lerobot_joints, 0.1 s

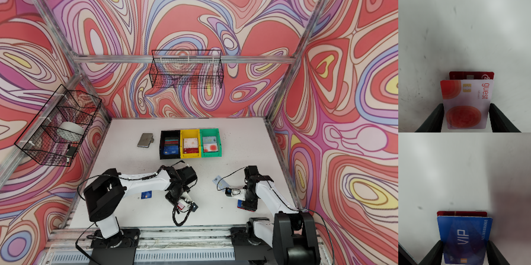R joints 1 67 28 -52 1 -73, 144 -301 22, 1 0 -100, 96 -28 1, 53. L joints -59 104 64 -48 0 73, 167 34 31, 1 -3 -100, -76 65 -3, 53. Camera -127 -58 908, 63 -1 -77, -1 -100 0
{"right_j1.pos": 1.0, "right_j2.pos": 66.7, "right_j3.pos": 28.0, "right_j4.pos": -52.2, "right_j5.pos": 0.8, "right_j6.pos": -73.2, "right_grip.pos": 58, "left_j1.pos": -58.8, "left_j2.pos": 103.7, "left_j3.pos": 64.0, "left_j4.pos": -48.1, "left_j5.pos": 0.3, "left_j6.pos": 72.7, "left_grip.pos": 58}

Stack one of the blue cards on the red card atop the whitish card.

{"right_j1.pos": 1.3, "right_j2.pos": 67.2, "right_j3.pos": 27.0, "right_j4.pos": -51.2, "right_j5.pos": 0.7, "right_j6.pos": -73.2, "right_grip.pos": 55, "left_j1.pos": -58.9, "left_j2.pos": 105.4, "left_j3.pos": 62.8, "left_j4.pos": -47.4, "left_j5.pos": 0.1, "left_j6.pos": 72.6, "left_grip.pos": 55}
